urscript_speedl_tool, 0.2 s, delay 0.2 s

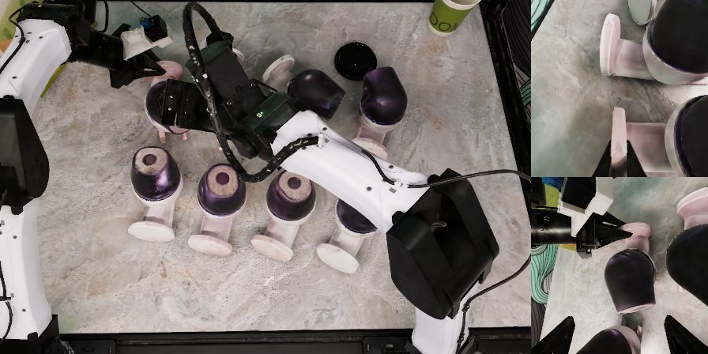R -112 672 390, -56 67 48, 81 56 16, 86. L -186 765 524, 68 71 19, 20 7 -98, 12. Camera 828, 2 93 37, 100 -2 0

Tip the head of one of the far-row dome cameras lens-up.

speedl(in_tool([-0.059, 0.128, 0.056, -0.01, 0.04, 0.29]), a=5) # right
rq_move(21) # right
speedl(in_tool([0.000, 0.000, 0.000, 0.00, 0.00, 0.00]), a=5) # left
rq_move(255) # left
